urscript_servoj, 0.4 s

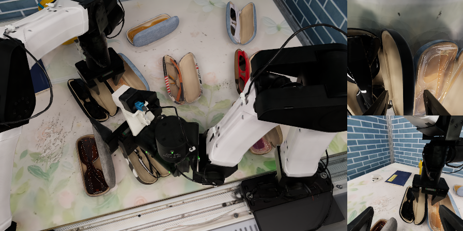R joints 74 98 24 73 40 1, 212 32 167, 82 57 -2, 57 -82 1, 89. L joints -34 135 114 -71 0 -56, 368 50 46, -3 2 -100, 36 -93 -3, 47. Camera -143 -11 694, 50 -12 -86, -25 -97 -1
servoj([1.2835, 1.7103, 0.4138, 1.2702, 0.7004, 0.0125]) # right
rq_move(0) # right
servoj([-0.6001, 2.3566, 1.9953, -1.2428, 0.0018, -0.9748]) # left
rq_move(119) # left

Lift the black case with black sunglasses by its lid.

servoj([-0.6005, 2.3376, 1.9933, -1.2367, 0.0014, -0.9745]) # left
rq_move(123) # left
